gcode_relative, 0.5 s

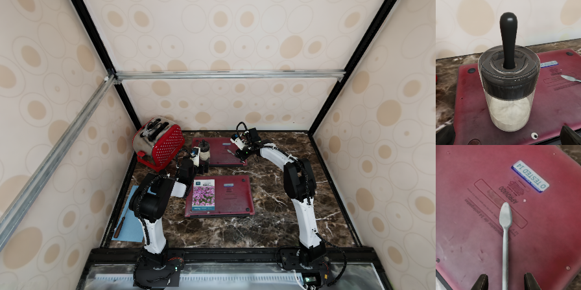R 523 -58 56, 41 40 -82, 70 -71 0, 34. L 465 161 96, 92 -27 -29, -28 -96 0, 93. Camera -105 66 907, 63 0 -77, 0 -100 0

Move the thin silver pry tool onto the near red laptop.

T1 G91 G1 X-0.2 Y0.1 Z-8.9 A0.0 B0.0 C0.0 S33.2
T2 G91 G1 X33.2 Y-10.7 Z-7.6 A0.0 B0.0 C0.0 S94.0
